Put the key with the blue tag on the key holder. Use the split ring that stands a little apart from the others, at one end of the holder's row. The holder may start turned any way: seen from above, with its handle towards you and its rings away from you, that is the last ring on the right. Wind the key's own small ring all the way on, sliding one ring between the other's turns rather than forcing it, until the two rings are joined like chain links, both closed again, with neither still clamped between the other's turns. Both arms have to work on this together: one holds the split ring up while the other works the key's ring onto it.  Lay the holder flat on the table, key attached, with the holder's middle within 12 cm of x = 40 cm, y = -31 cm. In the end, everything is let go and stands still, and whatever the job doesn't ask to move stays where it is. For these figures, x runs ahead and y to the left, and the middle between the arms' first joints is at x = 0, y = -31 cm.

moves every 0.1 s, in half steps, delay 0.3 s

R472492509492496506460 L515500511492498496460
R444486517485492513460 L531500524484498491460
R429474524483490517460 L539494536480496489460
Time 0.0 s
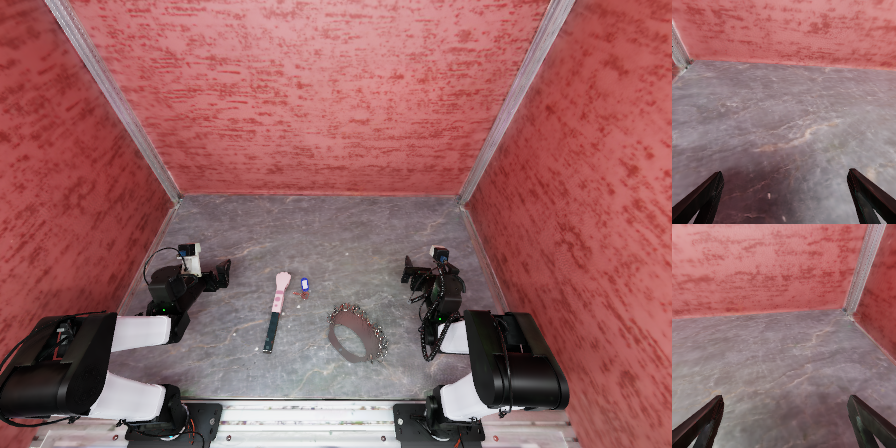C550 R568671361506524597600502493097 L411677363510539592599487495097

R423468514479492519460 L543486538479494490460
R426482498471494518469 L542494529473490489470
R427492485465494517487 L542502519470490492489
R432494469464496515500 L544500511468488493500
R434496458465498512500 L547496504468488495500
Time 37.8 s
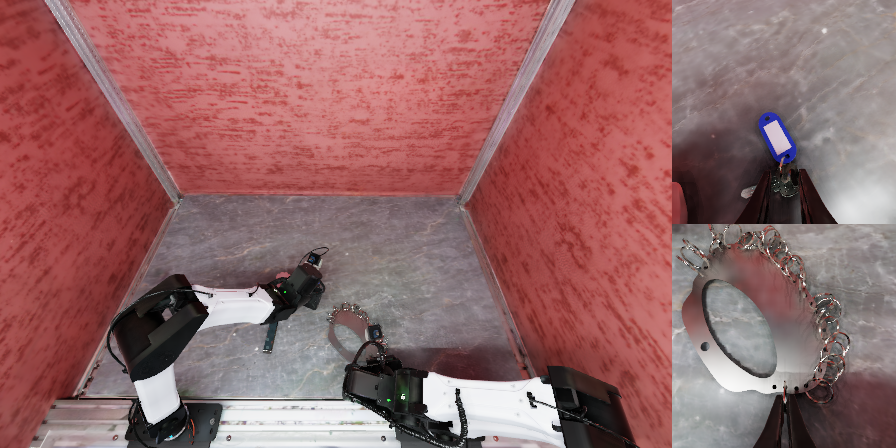C550 R526696298491583555598499518002 L487696351524576560593500462019

L500500500500500500493
L500500500500500500495
L500500500500500500495
hold
hold
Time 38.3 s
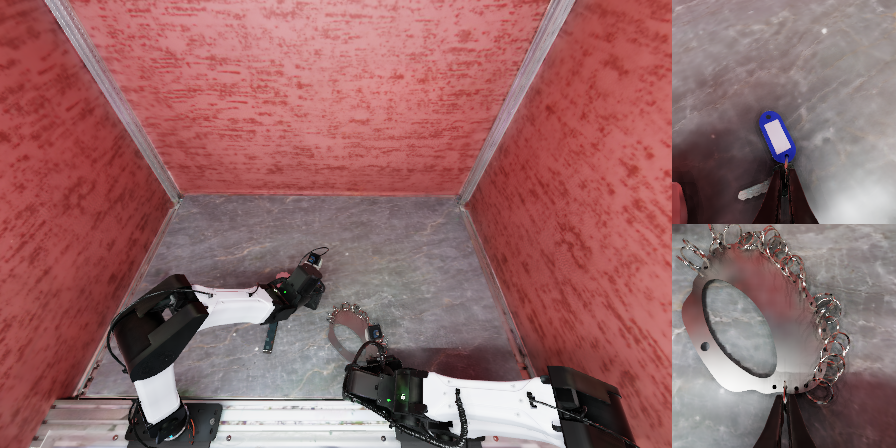C550 R526696298491583555598499518002 L487696351524576560593500462003

hold
L500500500500500500505
hold
hold
hold
L500500500500500500514
L500500500500500500508
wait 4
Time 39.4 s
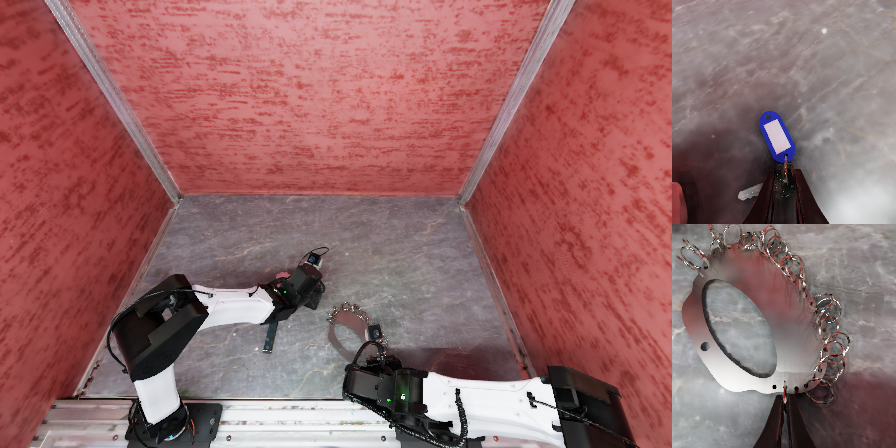C550 R526696298491583555598499518002 L487696351524576560593500462012

hold
L500498500
L499496498
hold
hold
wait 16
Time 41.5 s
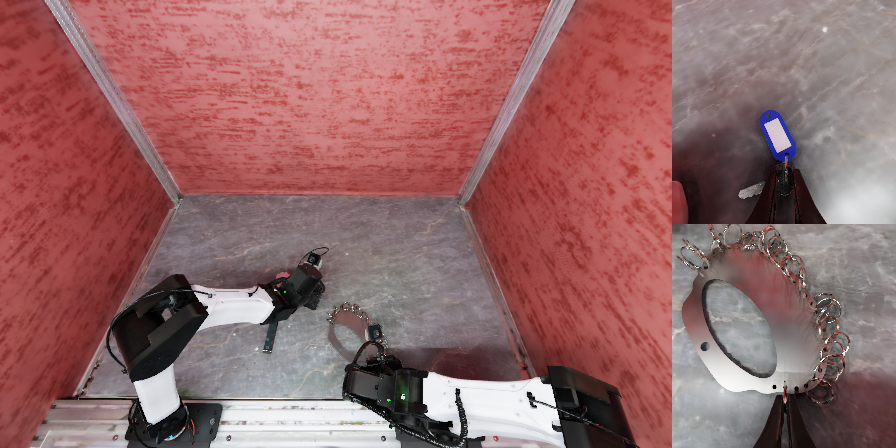C550 R526696298491583555598499518002 L486695351524576560593500462011

hold
L500502500500500500495
L500502500500500500495
L500502500500500500495
L500502500
L500502500
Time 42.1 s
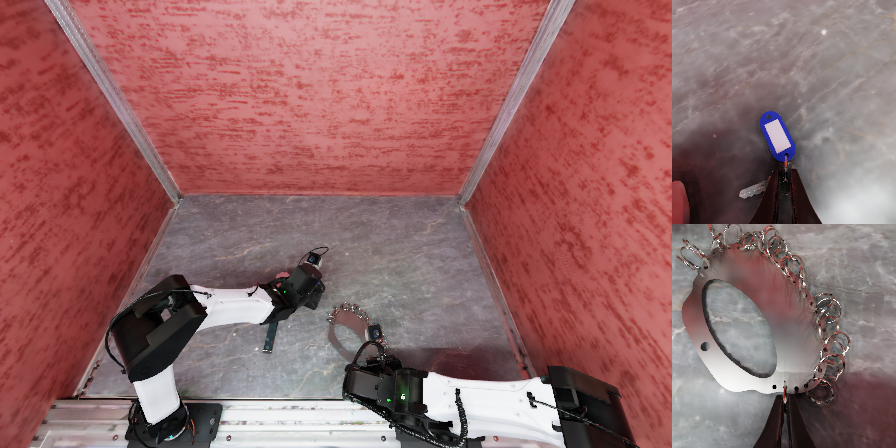C550 R526696298491583555598499518002 L486695351524576560593500462004

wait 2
L500502500500500500505
R503474501508494497500 L499478498
R504446502515490497500 L497456495502500496500
R495422511522492504500 L497434495
R485406525528498510500 L501420497504500495500
R483398536534498511500 L501424494
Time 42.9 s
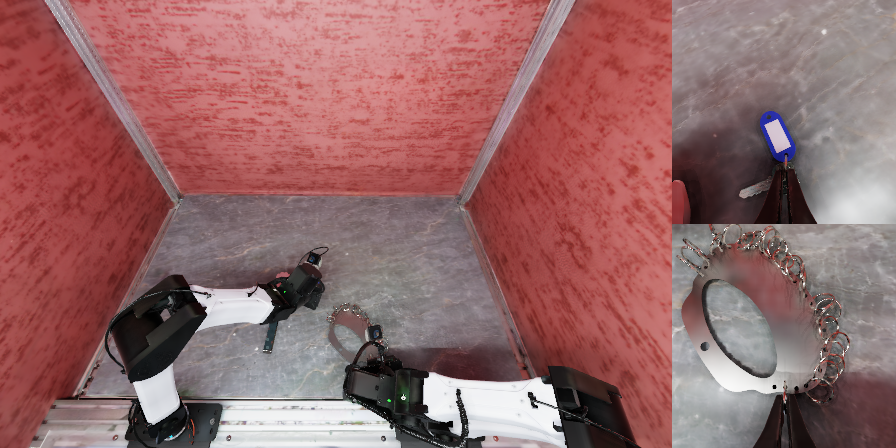C550 R526695297490583556598498519002 L486694351524576560593500462003

R482390544537496508500 L501428494
R480392552540488502500 L500430493494504512500
R479396561540484492500 L500428493489506520500
R472402573541484496500 L504420495493514525500
R458398580542486505500 L505418494495522528500
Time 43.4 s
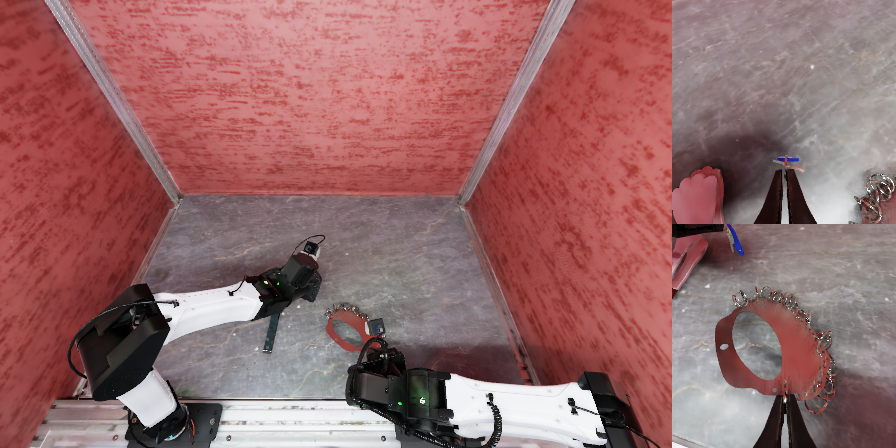C550 R521676301480571568597503525002 L486678351526574562593498462003

R446390583545488520500 L504420488497528531500
R435380586546490531500 L505418487499530530500
R425386581542484539500 L501420484500532529500
R417398577537476543500 L499426481500532529500
R425418557529474536500 L494452480498526526500
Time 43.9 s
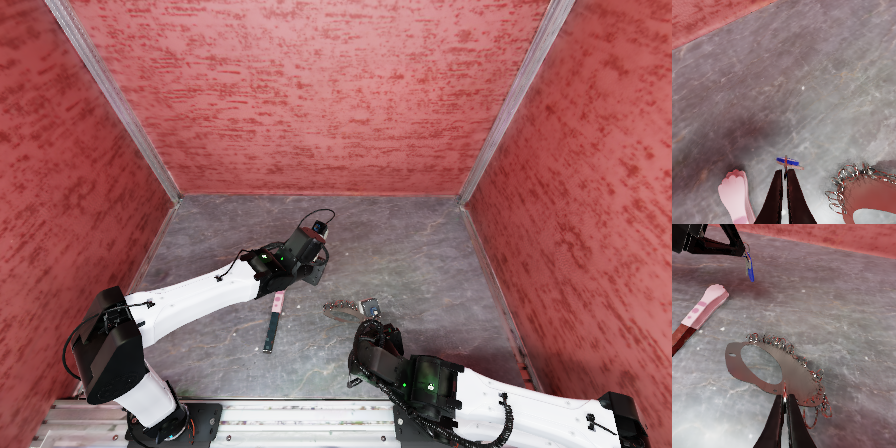C550 R518663315477555580595496530002 L490658354525576560588509453003

R422426546529468536500 L491450477498524526500
R421426540531464537500 L488446472498524526500
R435434533528470534500 L491454477499520520500
R434420528533470538500 L486448473499522520500
R432406525539470543500 L477448467497524524500
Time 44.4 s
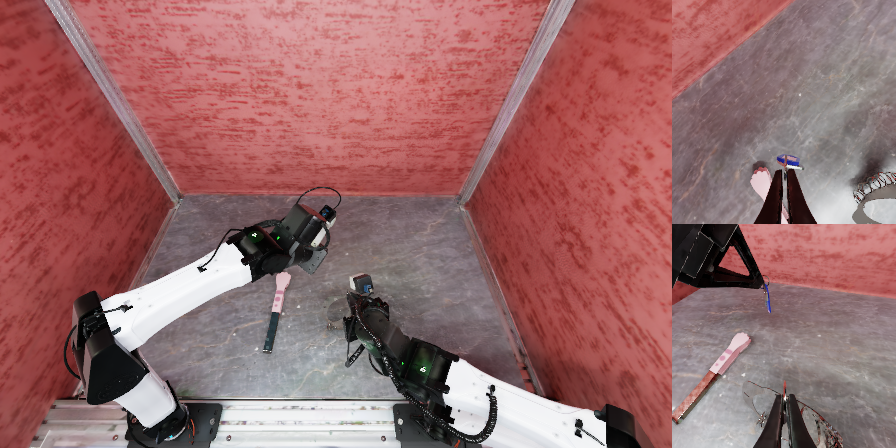C550 R509654325463541583592505538002 L490645352525577559579519442003

R437390524543474548500 L472430459498528526500
R442378518546478553500 L467420455500530524500
R448366509548482559500 L459432448498530528500
R455364505549484561500 L453440442496530529500
R458370492548482562500 L449444436496530529500
